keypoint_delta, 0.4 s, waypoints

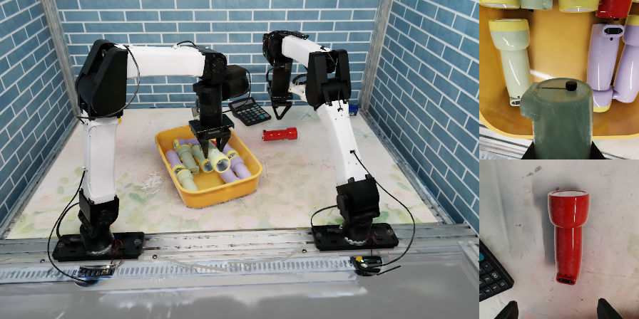R 131 548 1082, -1 99 16, 10 16 -98, 61. L -68 522 789, 1 100 -1, 91 0 42, 36. Camera 664, 0 57 82, 100 -1 0

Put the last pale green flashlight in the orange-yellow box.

R499517502502506492502498482 L500500499466500486531500516
